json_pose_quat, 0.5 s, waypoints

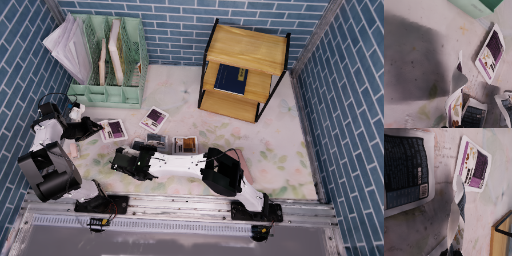R 208 131 98, 75 5 -66, 65 -16 74, 3. L 284 349 110, 50 -49 -71, 19 -74 64, 4. Camera -164 -33 959, 48 0 -87, 4 -100 3
{"right": {"position": [0.208, 0.131, 0.098], "rotation": [0.252, 0.687, 0.596, 0.330], "gripper": 0.003}, "left": {"position": [0.284, 0.349, 0.110], "rotation": [0.313, 0.909, 0.176, 0.213], "gripper": 0.004}}

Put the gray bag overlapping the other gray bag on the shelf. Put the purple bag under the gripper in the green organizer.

{"right": {"position": [0.212, 0.135, 0.112], "rotation": [0.259, 0.687, 0.580, 0.353], "gripper": 0.000}, "left": {"position": [0.286, 0.345, 0.118], "rotation": [0.330, 0.901, 0.168, 0.226], "gripper": 0.000}}
